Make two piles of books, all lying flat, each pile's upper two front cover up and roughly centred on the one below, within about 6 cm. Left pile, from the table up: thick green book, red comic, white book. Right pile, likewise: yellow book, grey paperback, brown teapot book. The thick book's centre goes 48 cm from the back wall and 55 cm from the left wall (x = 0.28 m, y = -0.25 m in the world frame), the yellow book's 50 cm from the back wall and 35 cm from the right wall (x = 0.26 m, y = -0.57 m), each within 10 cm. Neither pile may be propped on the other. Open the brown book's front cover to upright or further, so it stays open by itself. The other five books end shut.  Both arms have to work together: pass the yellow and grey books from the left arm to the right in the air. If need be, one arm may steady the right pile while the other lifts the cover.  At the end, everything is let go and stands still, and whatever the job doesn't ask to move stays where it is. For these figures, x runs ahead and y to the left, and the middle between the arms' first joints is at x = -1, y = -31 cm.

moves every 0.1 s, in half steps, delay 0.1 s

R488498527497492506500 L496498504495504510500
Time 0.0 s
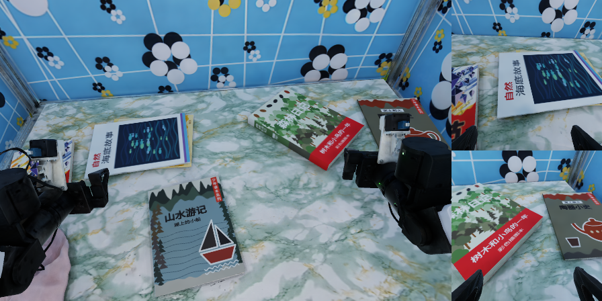C549 R572623352504540592600500496093 L418620339499540591600496503094

R473494554495484510500 L491496505490506519500
R461488581493478513500 L487492511488508527500
R468488563495482512500 L487482513494508524500
R469494559493480513500 L483476513496508526500
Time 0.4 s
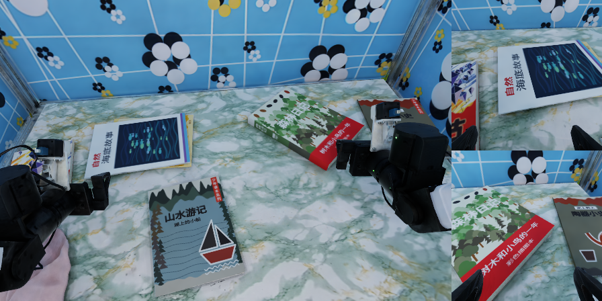C549 R569621360496541591600503503093 L417622339499546589600503500094

R467502559489478515500 L481480510492508527500
R459500577486474519500 L481478514491510533500
R467496557491480515500 L483476515496508526500
R465496553491480515500 L483478511494508528500
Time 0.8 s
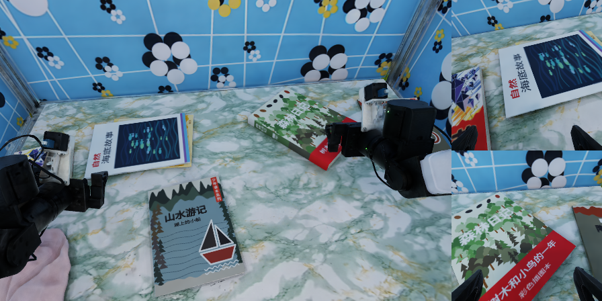C549 R563620373483544588599511514093 L416621341498550586599516493094

R463502557488478517500 L479480510491508529500
R459498577488474519500 L477474514491508533500
R469496557491480515500 L479472512496506526500
R467498551489478515500 L479476510494506528500
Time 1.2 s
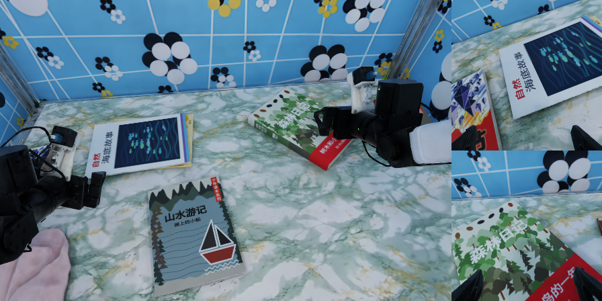C549 R559619382473546585596517522093 L414621342496555584596526488094

R463500555487476515500 L479476510491506529500
R457498574486474517500 L477472514491508533500
R469500553489480515500 L479472512496506528500
R468502547489480515500 L479476510494506528500
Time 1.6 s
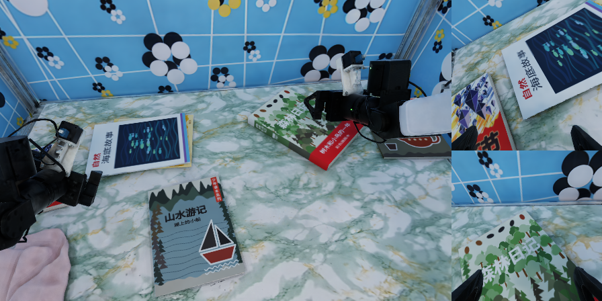C549 R553618393461546580592524531093 L412620343492558581591537482094

R465504551486478517500 L479480508491508529500
R460498571486474519500 L477474514489508533500
R469500549489480515500 L481476512494506526500
R470502546487478515500 L481480510492506527500
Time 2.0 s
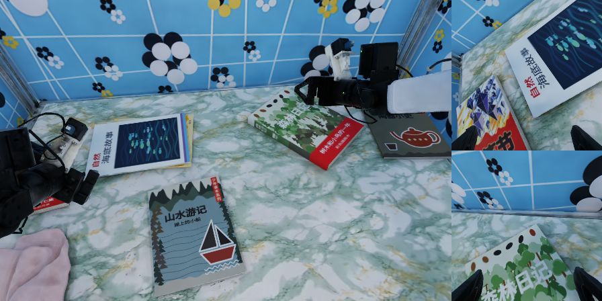C549 R548617403450546574587531539093 L410618344488561579585547476094

R467506549484476517500 L481488508487508529500
R462502571484474519500 L481484512487510533500
R472508544485478515500 L485486513490508525500
R471524536483478515500 L483490511488508527500
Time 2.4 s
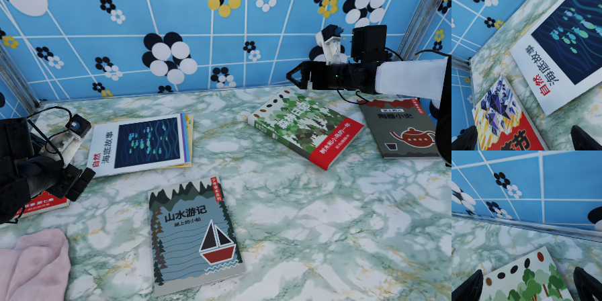C549 R543615415440544567580538547093 L408616345483562576577557471094

R466536539481476514500 L481492510485510533500
R468536547485478515500 L481490512485510533500
R478548520483484511500 L479486514483510539500
R489556489481488506500 L477486514480512544500
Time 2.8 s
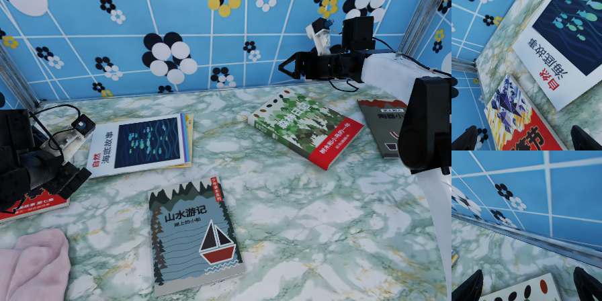C549 R539617424431542560573544553093 L405615347478565573567565463094

R495550484486492505500 L476486516478516548500
R497538492496494504500 L474486516477516552500
R498540496 L477520512480514544500
R500548496 L483550509483512537500
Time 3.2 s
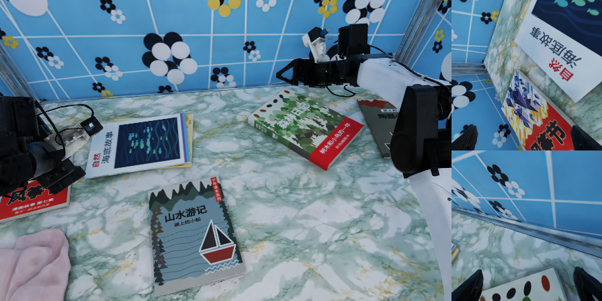C549 R538623423429544555571548552093 L402614349469566569549573452094

R500542498 L487556507488508527500
R500542500 L493542505494506518500
R500544500 L497522508501504510500
R500538500 L499512512507502507500
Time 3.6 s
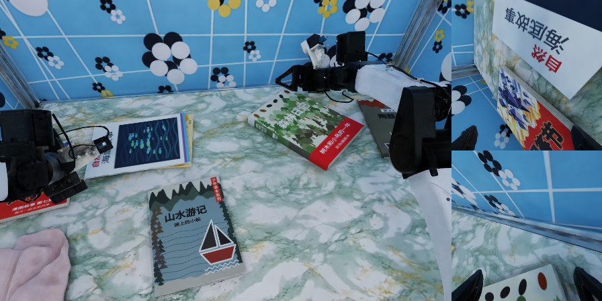C549 R538627423429544555570549552093 L400624348464568564538573443094

R500530498 L499516510506500505500
R500522498 L499524508
R500516498 L501524506
R500514498 L501524506
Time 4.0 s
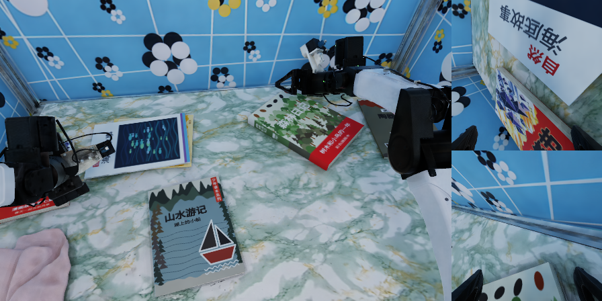C549 R538629423429544555570549552093 L400627349463567564536574444094

R500512498 L503522506
R500514498 L503516506
R500514498 L504512504
R500514498 L504512498500500500500
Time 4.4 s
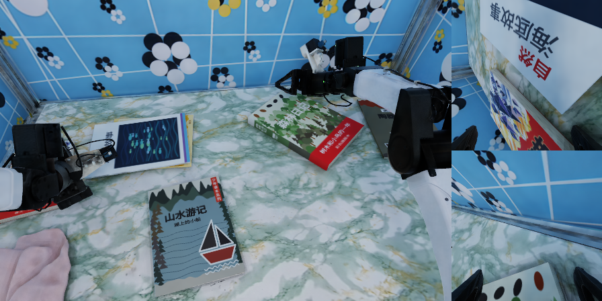C549 R538629423429544555570548552093 L400630349463566565536575444094

R500514498 L505518494496502500500
R500514498 L505524490492502499500
R500514498 L505526490492502499500
R502516498 L505526490492502499500
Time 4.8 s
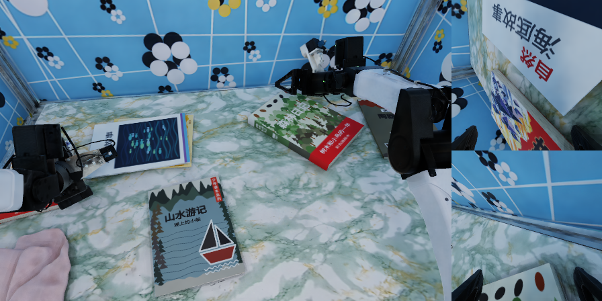C549 R537629423429544555570548552093 L400630350463565566536576445094

R502516498 L505524488492500499500
R502516498 L505524488492500499500
R502516498 L505526488492500499500
R502516498 L505526488492502499500
R502514498 L505526488492502499500
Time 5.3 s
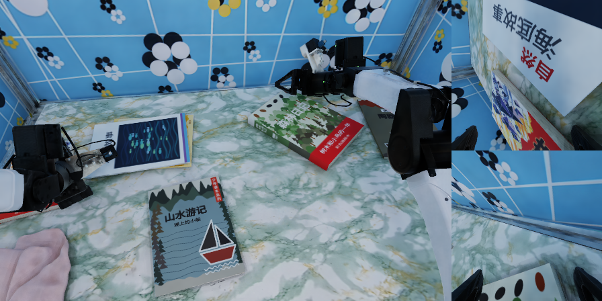C549 R537630423428543554570549553093 L400630350462565566536576445094

R502510498 L505526488492502499500
L505524488492500499500
L505526488492500499500
L505526488492500497500
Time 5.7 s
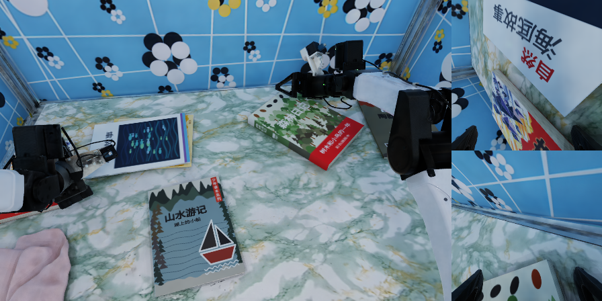C549 R538631422428544554569549552093 L400630350462565566535576446094

L505526488492500497500
L505526488492500497500
L505526488492500497500
L505526486492500497500
L505524486492500497500
L503524486490500499500
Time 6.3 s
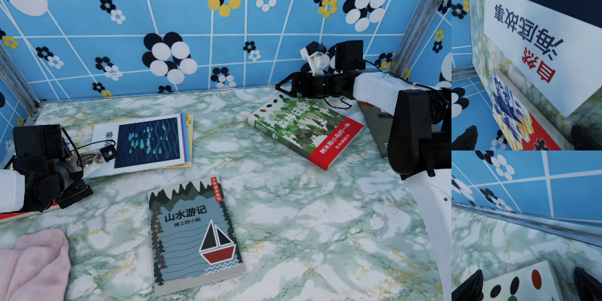C549 R538631422428544554569549553093 L400630350462564566535576446094

L503524486490500499500
L503524486490500497500
R493500491 L494526479490500499500
R487502483498498500500 L482528474488498499500
R482496474 L473528469488498501500
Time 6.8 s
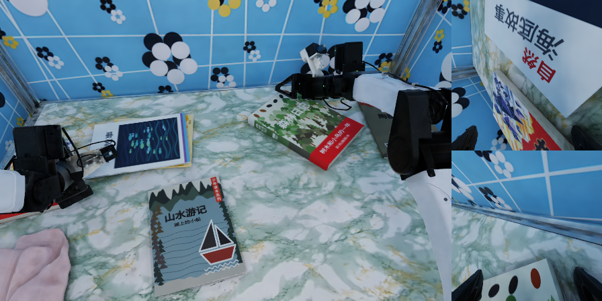C549 R538632422428543554569549553093 L400630350462564567535577446094

R479494466494496499500 L465530465486498501500
R477498462492496499500 L457532460486498501500
R470500459490496501500 L456534456484496503500
R455504438486488501500 L444532451482496502500
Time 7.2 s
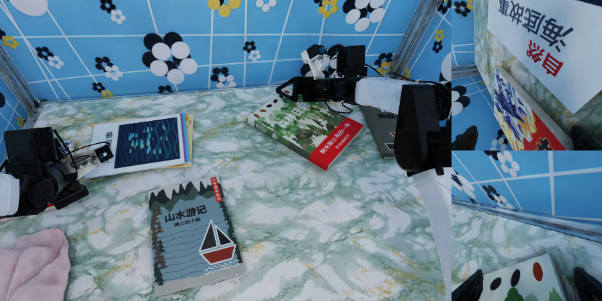C549 R538632420428541556569545556093 L397630350463563568536578448093

R441510416482480500500 L431532444480496502500
R441512422480482500500 L441532447480496502500
R432518410478476502500 L441532447480498502500
R423518397476472502500 L440530448480500502500
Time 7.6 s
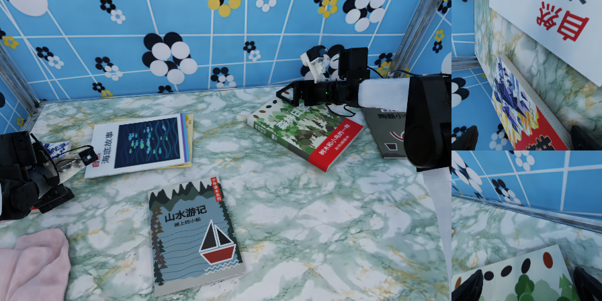C549 R537630414427542554569541560093 L389630348462562568537578449093

R428516405476474504500 L450530451482498502500
R423514395474470504500 L442530451482496502500
R424514385474468504500 L442528455482498500500
R433514396473472506500 L450528457482498500500
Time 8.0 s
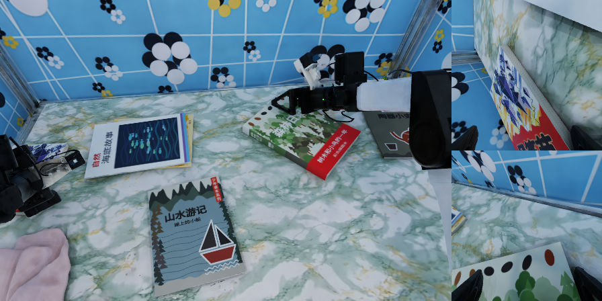C549 R532631406424544549565539565093 L383630345462562569536578449093

R432512387471468505500 L455528460482496500500
R432512382472466503500 L467528467484498501500
R441510394474470504500 L474526472484498501500
R440508382472468503500 L468526471484496501500
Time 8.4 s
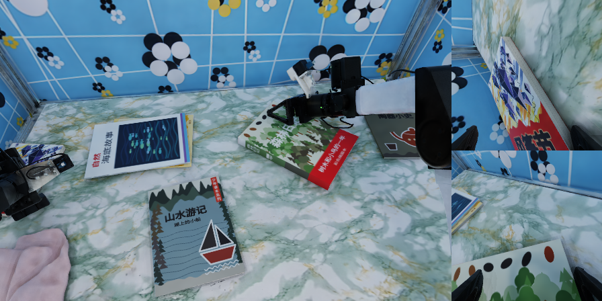C549 R528631397421545540558539571093 L378630343463563569536578449093

R441508374472466503500 L466526471484496501500
R450508387472472503500 L468526471484496501500
R449506379470470503500 L466526473484496501500
R451506373472468501500 L464526473486496501500
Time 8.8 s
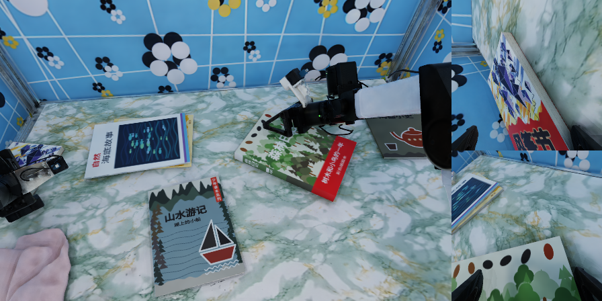C549 R524632387417547531551539577093 L375630343463563569536578448093

R458504386472472501500 L468526475486494501500
R457504378470470501500 L474526476486494501500
R459502372472468501500 L480526476486494501500
R466502385472474501500 L482526476484494501500
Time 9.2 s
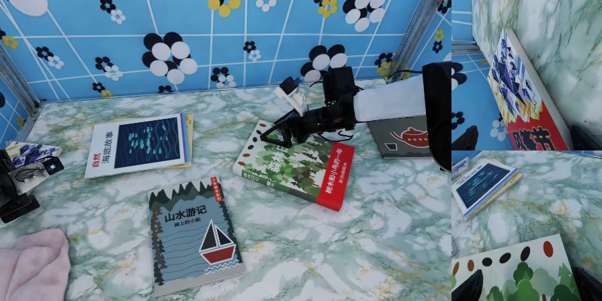C549 R520632377416549521543538582093 L374630342463563569535578448093

R467500375470472501500 L497506484488496499500
R470500369470468499500 L515488491490498499500
R474498383472474501500 L515486491490498499500
R475498373470472499500 L517462491492498499500
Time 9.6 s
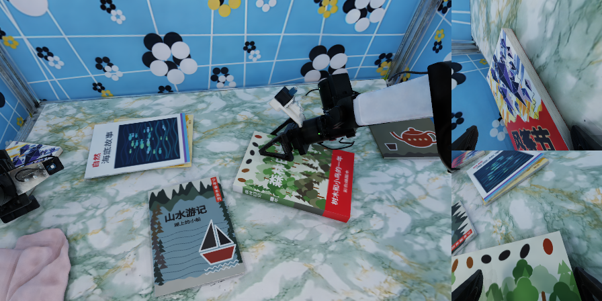C549 R518633367415551511534538586093 L374630342463564567536577447093

R478498366470470499500 L518438500
R480498382470474499500 L514436503
R483496372470472497500 L505412510506498501500
R486496366470470497500 L499400510508498503500
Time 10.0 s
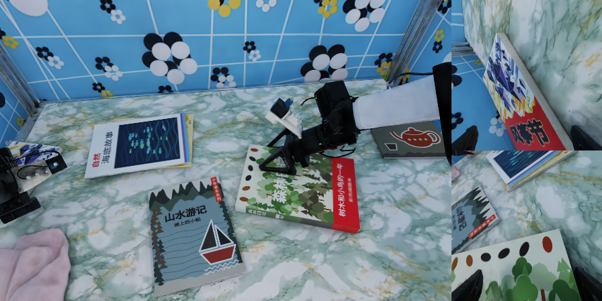C549 R516633356415552501524538589094 L377628340464568564536573442093

R489494379470474497500 L497410510508498503500
R491494371468472495500 L497428510510498503500
R496494365470470493500 L499452508508498503500
R497494377470476495500 L499464506506500503500
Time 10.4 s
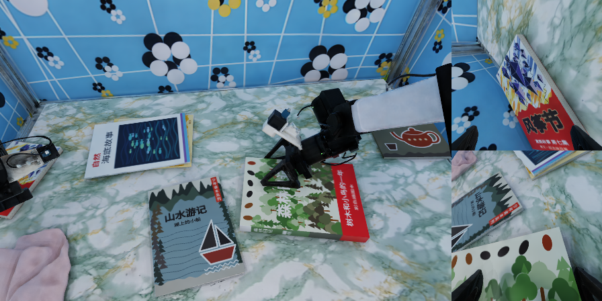C549 R515634346416553491514538592094 L377620341463568564537574443093

R496492391470484495500 L497462510508500503500
R498490409470492495500 L497458512510500503500
R497492415470494495500 L497458512510500503500
R497492419470496495500 L497458512512500503500
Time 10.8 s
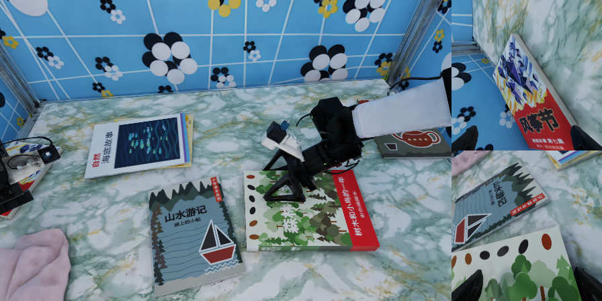C549 R515633338417554484507538592094 L377621340464569563537572442093

R496492431472498496500 L495456514512500503500
R497492440472498496500 L495456514512500503500
R499484470472500496500 L495456514512500503500
R499476494472500494500 L497456514512500503500
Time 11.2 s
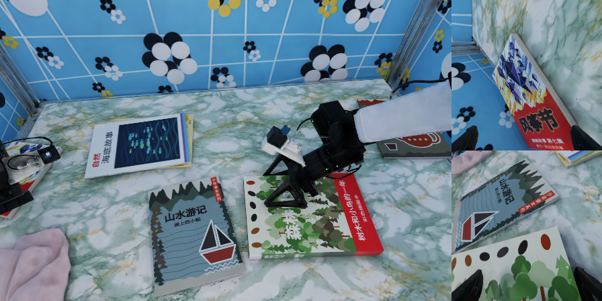C549 R515633335417554483506538592094 L377621340464569563537572442093

R499476494472500496500 L495456514512500503500
R500464498478500496500 L497458514512500503500
R503456492480500496500 L497458514510500503500
R501450494484498499500 L497460514510500503500
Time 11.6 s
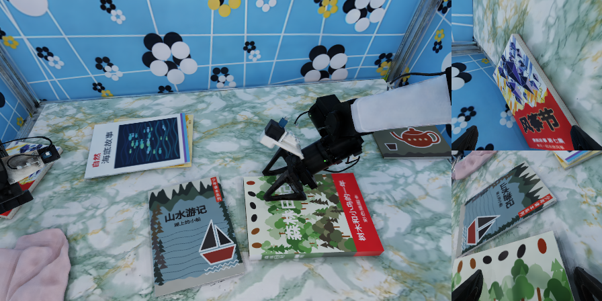C549 R515630336418554480507544589094 L377621340464569563537572442093

R499450494488498499500 L497460514510500503500
R501456488488498499500 L497462512510500503500
R501460484488500499500 L497462512510500503500
R501458486490500499500 L497462512510500503500
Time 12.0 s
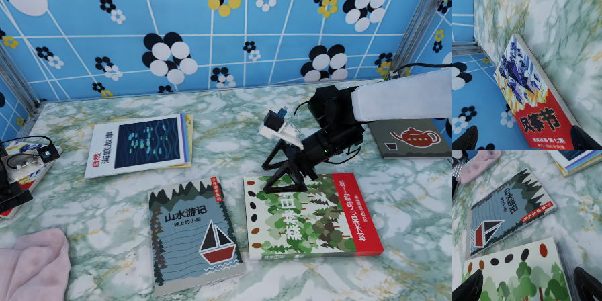C549 R514626337419554478506546589094 L377620340464569563537572442093

R501456490492500499500 L497462512510500503500
R501450492 L497462512510500503500
R501448494 L497466512510500503500
R501452492 L497478508506500503500
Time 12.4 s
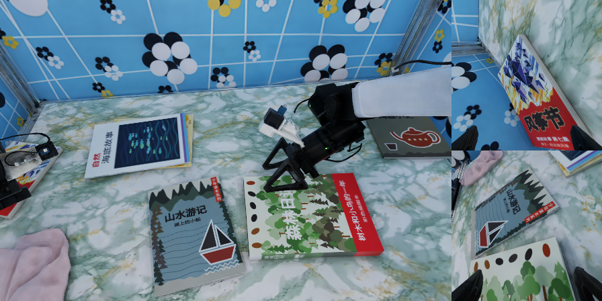C549 R514624337419554476506548587094 L377617341463567564536574444093

R501456492 L500492504
R501458492
R501460492
R501460494
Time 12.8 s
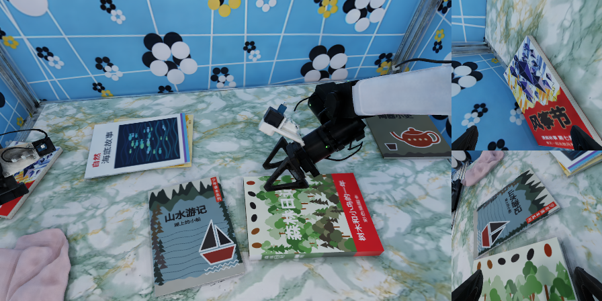C549 R514624337419554475506549587094 L377616342463566566536575445093

R501460494
R501460494
R501460494
R501460494
R501460494
R500464496
R500476496
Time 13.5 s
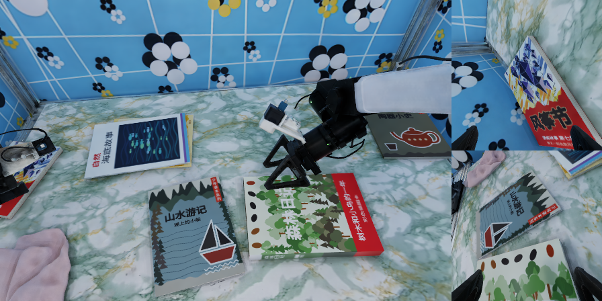C549 R514621336419554476506549587094 L377615342463565566536576445093

R501492494
R501500494
R500502496
hold
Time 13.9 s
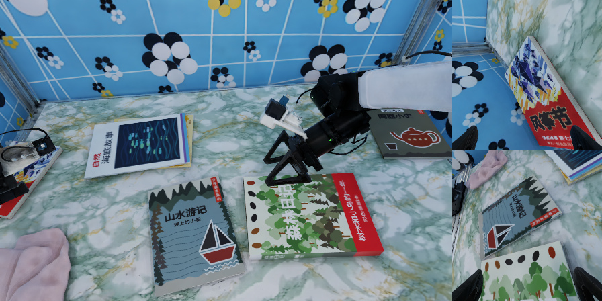C549 R514619336419554476506548587094 L377615342463565566536576445093

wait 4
R527500508505500492500 L505504507499504490500
R556500521512500483500 L509506513496508480500
R578500531516500475500 L514510519494512473500
R589502534521498470500 L520522518491516467500
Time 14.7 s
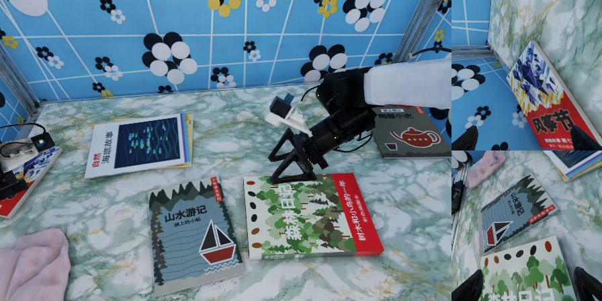C549 R519618338420556478508546588094 L378613344466566567537575445093

R592506528519494466500 L519536510485516463500
R590510524519492464500 L520540506483516460500
R592510522517492461500 L521538508483516460500
R594514522517494461500 L526536506485518461500
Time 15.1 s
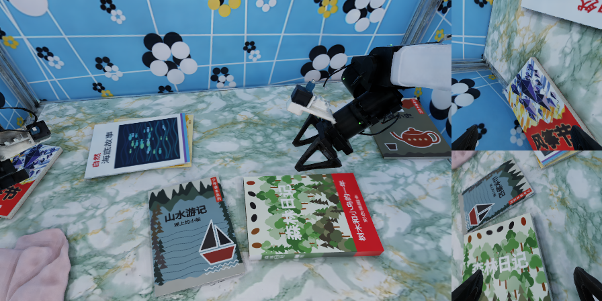C549 R532616345428568486514534593094 L379613349481572567542568440093

R594514522517494461500 L528536506486518459500
R596512525517494461500 L528536504484518458500
R596508527517494461500 L526534504484518458500
R596506529517494461500 L528534504484518458500
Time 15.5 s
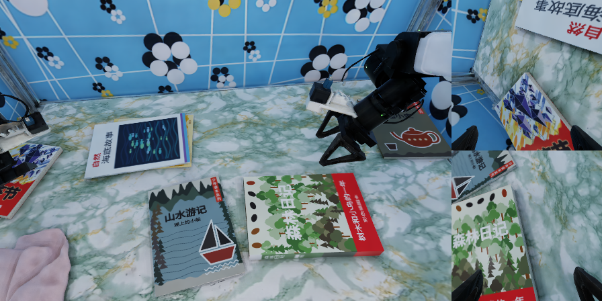C549 R546616350439579492517523596094 L381615352498576565548558434093

R596508529517496461500 L528534500484518458500
R598510529517496461500 L530534501484518458500
R596510529517496463500 L530532499486520459500
R597508533519496462500 L528532499486520459500
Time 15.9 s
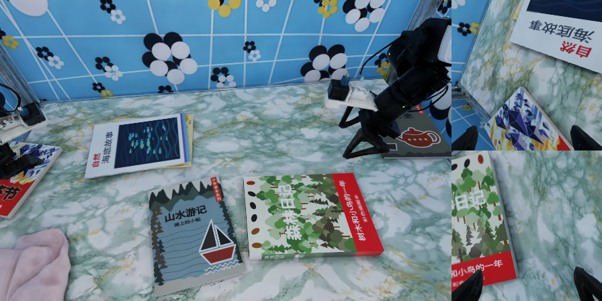C549 R559616355452587500519511598094 L384616356514578561551547428093

R599506537519496462500 L528532499486520459500
R599504541521496462500 L528530499486520459500
R600504545521496462500 L530528499484520456500
R600506545521496462500 L532528497484520456500
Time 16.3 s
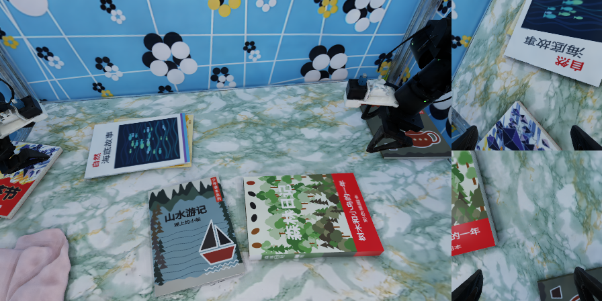C549 R573615360465593508519498598094 L386617360531577556552536422093

R600508545519496462500 L531528495484518454500
R600510545519496462500 L533528491484518454500
R602512545520496460500 L531526491484518454500
R602514547519498462500 L531524491484518454500
